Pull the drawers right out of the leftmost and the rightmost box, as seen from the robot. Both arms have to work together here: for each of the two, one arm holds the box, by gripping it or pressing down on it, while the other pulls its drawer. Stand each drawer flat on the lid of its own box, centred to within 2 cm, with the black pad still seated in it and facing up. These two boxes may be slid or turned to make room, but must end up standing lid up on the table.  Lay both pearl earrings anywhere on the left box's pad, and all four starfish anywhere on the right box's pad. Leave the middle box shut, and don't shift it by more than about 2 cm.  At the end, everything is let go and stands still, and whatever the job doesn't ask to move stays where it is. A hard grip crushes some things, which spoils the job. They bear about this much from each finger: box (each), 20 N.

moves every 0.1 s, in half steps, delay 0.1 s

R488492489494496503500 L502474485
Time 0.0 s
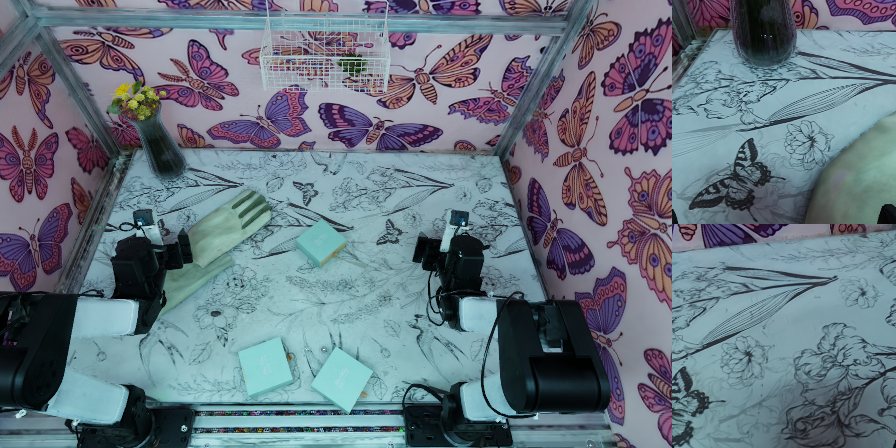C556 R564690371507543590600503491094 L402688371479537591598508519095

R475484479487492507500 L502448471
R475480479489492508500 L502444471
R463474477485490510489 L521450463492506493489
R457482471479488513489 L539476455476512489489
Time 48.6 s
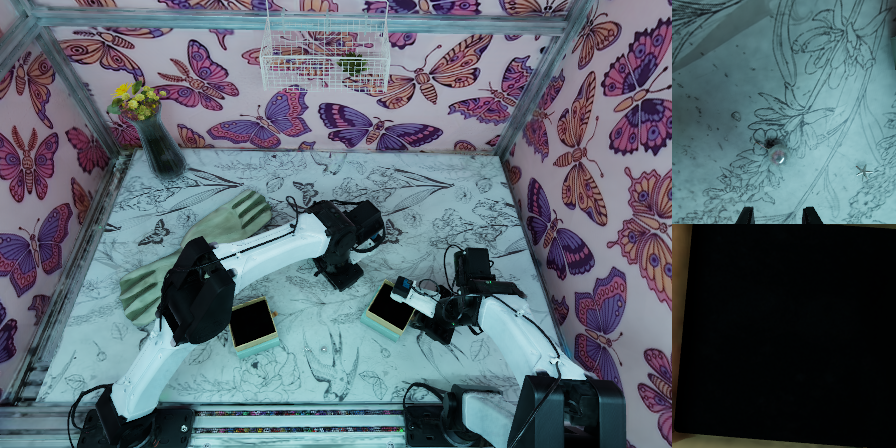C556 R545701324460590519543500590026 L505702347507600506562501421024

R528484483 L500512500499482502500
R532456479 L502518501499470502500
R531430478497500501500 L503524502499460502500
R518418489492508502500 L502530501499456502505
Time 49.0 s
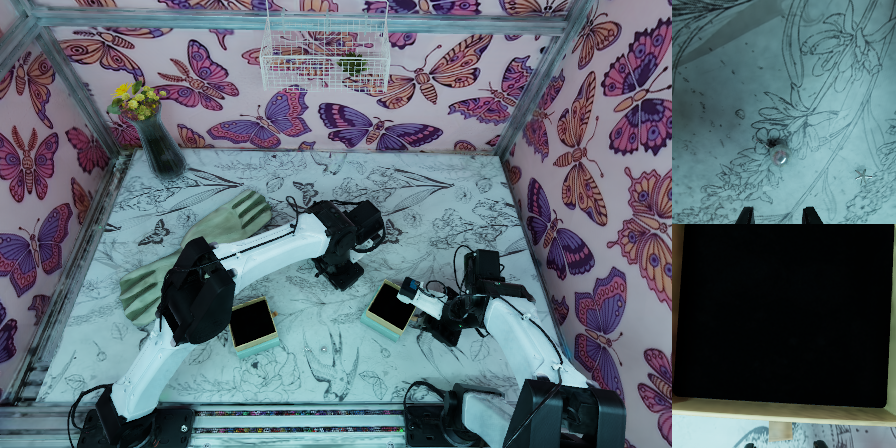C556 R550697323460590520545500589026 L505702347506600506570500428024

R509422496484520505500 L502536501498452503505
R501444494474532506500 L503542502498452503500
R498458495469540506500 L504546505498450503500
R498468499469546506500 L504556505498454503500
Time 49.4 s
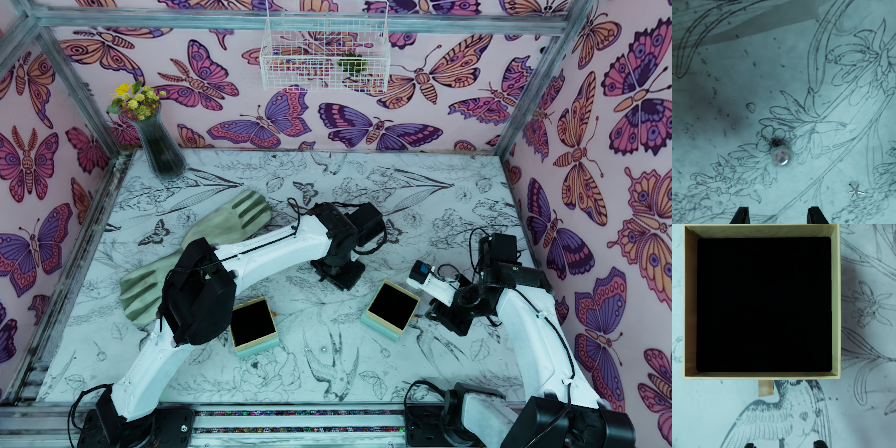C556 R551687325460590519554506584026 L505703347505600508584500446029

R498472503470546504500 L504560505498456503500
R501472510471548502500 L504560505498470503500
R502472513472550500500 L503560504500480504500
R502472513473550499500 L501554503500490504500
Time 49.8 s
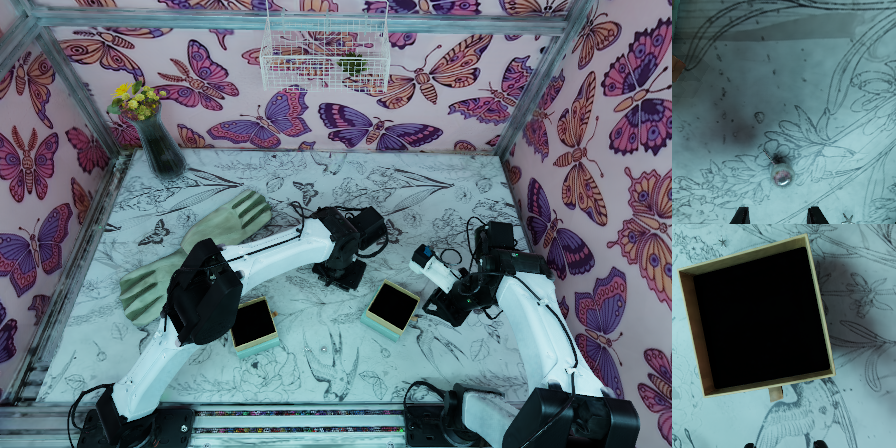C556 R549684327461591516569518570026 L505706348504600508592499460029

R502472513474550497500 L499546502499494506500
R505478507481538496500 L499538502499498506495
R507486504486526497500 L499536502499498506495
R510492499493516496500 L500534500500498504494
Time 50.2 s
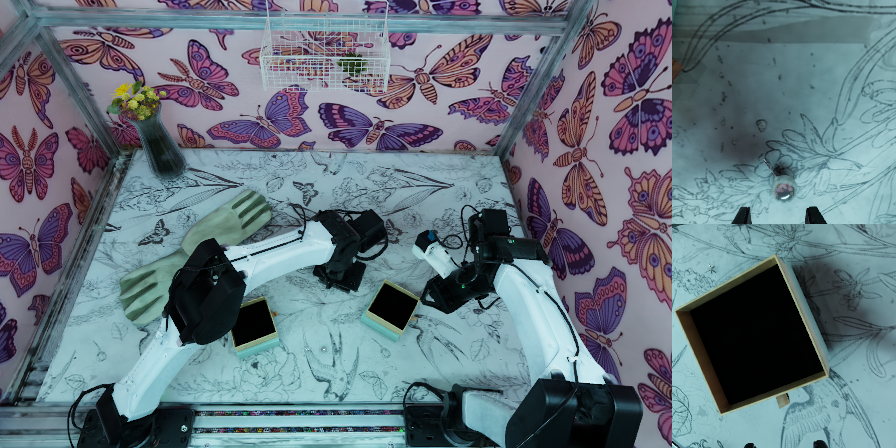C556 R548681328463592514580524554026 L505708348504600508592500462024

R510492499496508495500 L499534502500498504494
R509490500498506495500 L500530500498500503494
R509490500498504495500 L498520499498500503494
R508492502 L498510499499500502494
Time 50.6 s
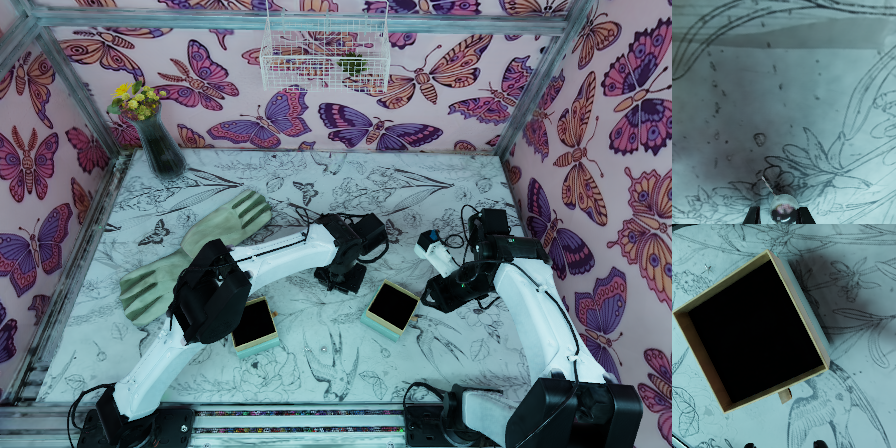C556 R549681328464592513582525551026 L505712348502600508593501462017

R503494502 L500498500500500500494
R503498499 L499498502500500500495
L500498500500500500495
L500498500500500500495
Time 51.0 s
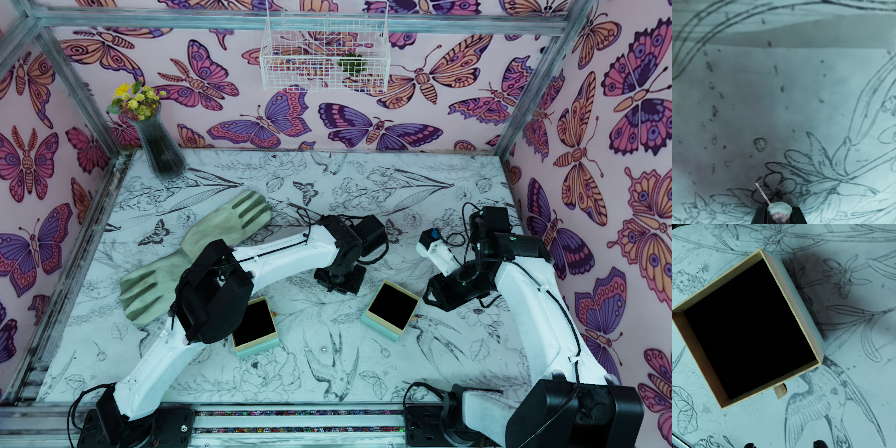C556 R550680328465593513583524550026 L505712348502600508593501462012

L500498500500500500495
L498480499500500500507
L499466497
L501462498
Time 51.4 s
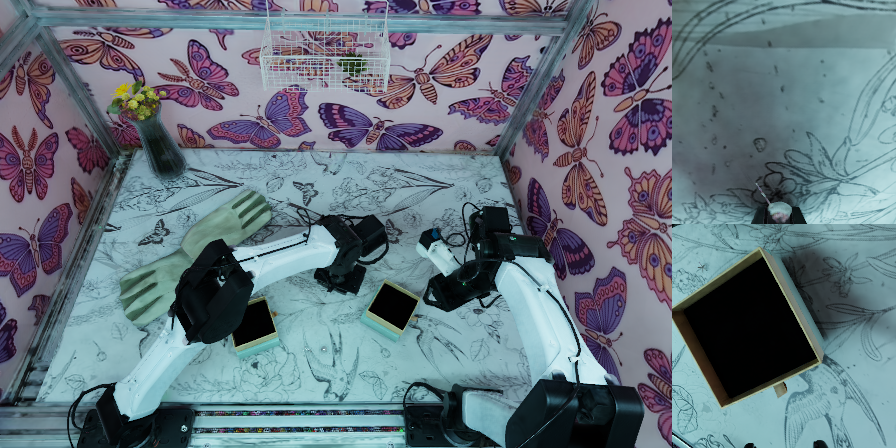C556 R550680328466593513583524550026 L505712348502600508593501462012

L500454496
L499454493
L498450492
L501446494
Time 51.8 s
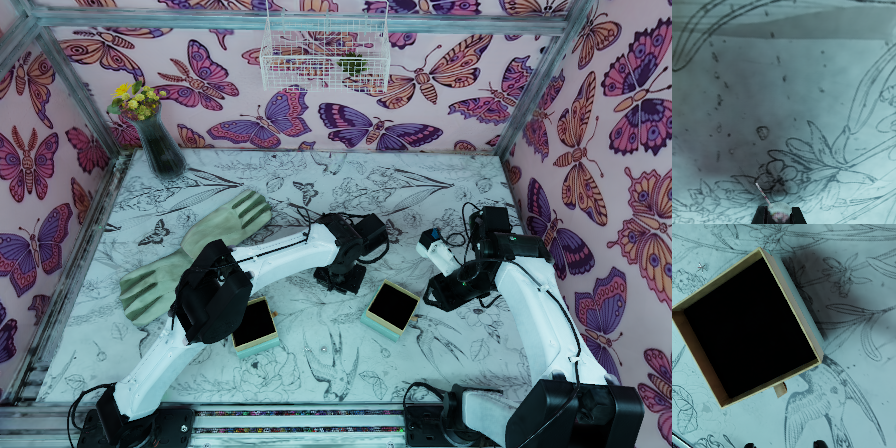C556 R550680328466593513583524550026 L505711347500600507593503462012

L502440497503500495500
L504436497504500493500
L504432497507500492500
L505432498507500492500
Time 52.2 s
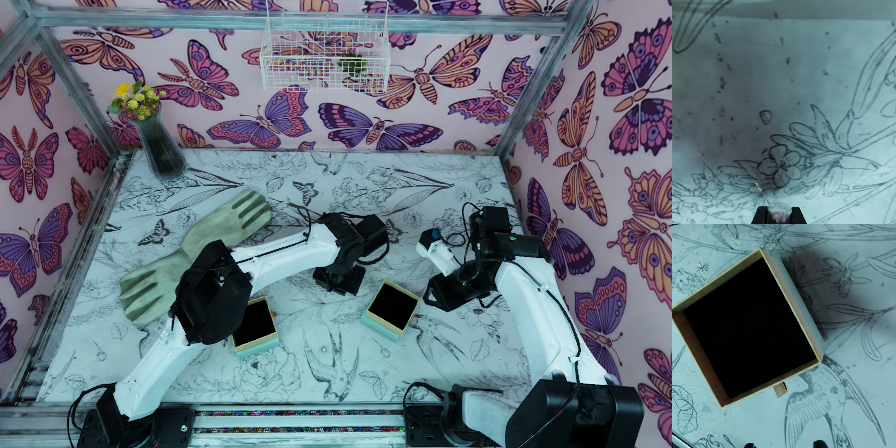C556 R550680328466593513583524550026 L504710346499600506593503462012

L505438498507500492500
L504446500504500493500
L503452502504500493500
L505452503504500493500
